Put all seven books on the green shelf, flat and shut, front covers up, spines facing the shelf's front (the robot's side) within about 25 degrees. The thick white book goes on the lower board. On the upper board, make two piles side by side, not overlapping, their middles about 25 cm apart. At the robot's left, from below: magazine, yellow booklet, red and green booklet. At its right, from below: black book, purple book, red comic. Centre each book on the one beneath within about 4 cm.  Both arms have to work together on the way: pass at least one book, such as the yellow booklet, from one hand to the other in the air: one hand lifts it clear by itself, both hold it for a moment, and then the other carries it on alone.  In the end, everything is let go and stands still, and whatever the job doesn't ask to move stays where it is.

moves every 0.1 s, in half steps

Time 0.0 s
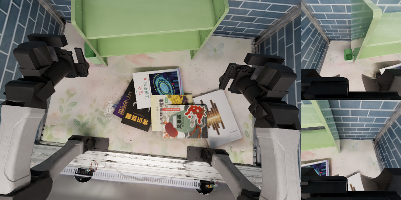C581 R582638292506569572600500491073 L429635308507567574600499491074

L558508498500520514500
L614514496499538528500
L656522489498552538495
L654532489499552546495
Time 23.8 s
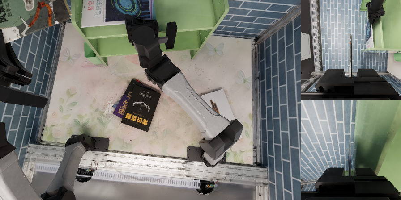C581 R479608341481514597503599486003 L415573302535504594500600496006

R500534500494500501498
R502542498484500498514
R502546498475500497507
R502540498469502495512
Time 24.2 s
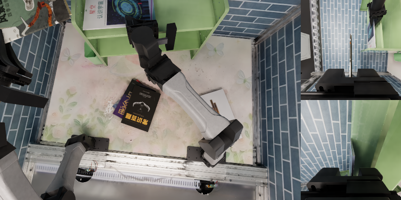C581 R479612340481522596505597478012 L415573302535504594500600496006

R500516500472502501500
R500508500474502503513
R502512500474502503506
R502520502474502501511
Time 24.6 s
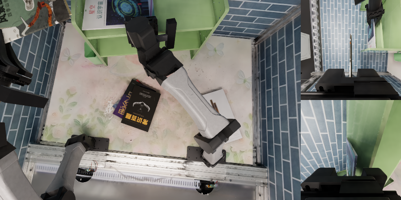C581 R479611339481536592506593465025 L415573302535504594500600496006

R502524504472502499507
R503524488478502500506
R505518473484502502500
R507518457486502500500
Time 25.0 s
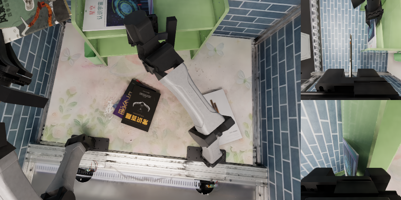C581 R479613338482544588505590456030 L415573302535504594500600496006

R514518444484502498500
R513508432486500498506
R512494422488500497506
R515494394490500497500
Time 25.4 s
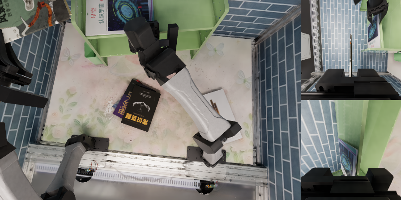C581 R480614331482549585505587451036 L415573302535504594500600496006

R518494371494500497500
R526496354496496496500 L550502517500508500495
R534500351496494496500 L600504535500518500495
R550544384487474489500 L632506550500522500495
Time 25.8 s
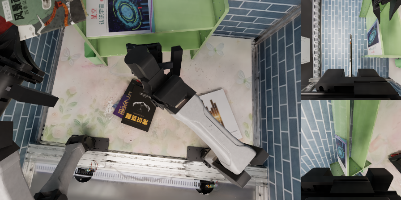C581 R482612309477551583507586449036 L428573305545504589499600496006

R560586419478454482500 L629508556498516500495
R565630435473432477506 L619510559498510500495
R569656434473416477506 L615502560500508500495
R568660406478406484506 L615490558504508500495
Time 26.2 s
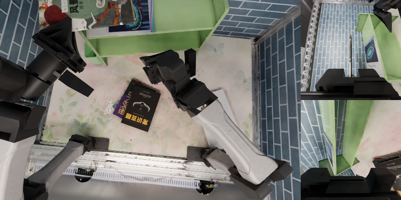C581 R495627304461560570526580446041 L454580316558509581496600492006

R565648378485400494500 L617480554506510497495
R565632356494400505505 L592488554510508497495
R564616346504404514500 L568506555510506495495
R565610338510410521505 L528530553508502495495
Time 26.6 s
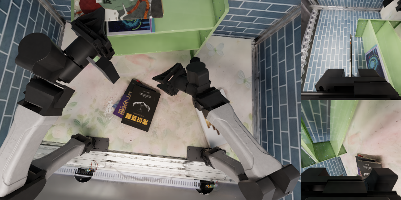C581 R508647289434558547543581460045 L470583326563505577497600496006

R564606332513416527500 L505556550
R555604341515428527500 L495584547
R544600352515436529500 L487596550494502503495
R520592387510452521500 L487596550494504503495
